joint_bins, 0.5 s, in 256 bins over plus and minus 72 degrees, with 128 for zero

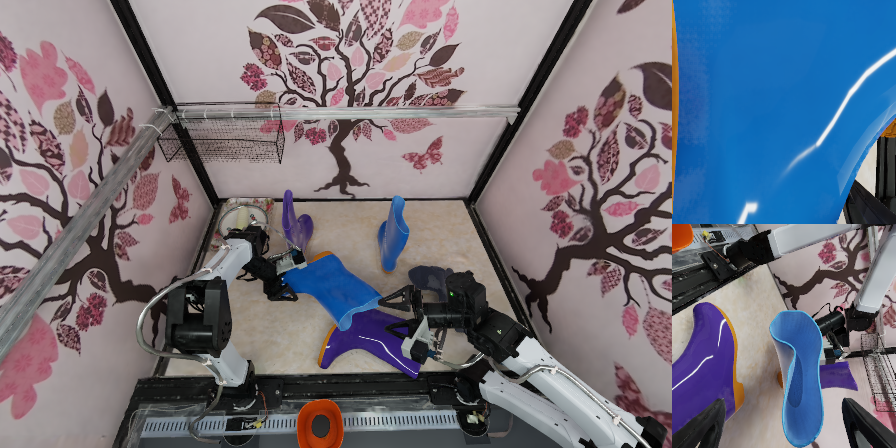R joints 36 38 35 -22 -43 -87, 124 -71 238, 13 94 -33, 41 25 88, 85. L joints -4 97 68 -67 39 72, 266 186 111, -11 -62 -78, -94 -20 29, 81. Camera -123 60 882, 64 -1 -77, -2 -100 0

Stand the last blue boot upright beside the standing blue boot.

147 143 127 149 146 137 227 128 128 128 128 128 128 106
